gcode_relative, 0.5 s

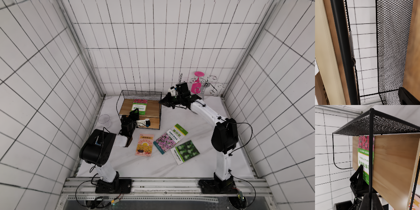R 452 29 244, 29 82 -49, -2 -51 -86, 5. L 433 197 140, 96 -19 -19, -18 5 -98, 70. Camera -124 47 889, 65 0 -76, 0 -100 0

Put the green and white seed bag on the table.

T1 G91 G1 X0.0 Y0.0 Z0.0 A0.0 B0.0 C0.0 S0.0
T2 G91 G1 X-34.4 Y4.5 Z0.2 A0.2 B-0.1 C0.3 S70.2
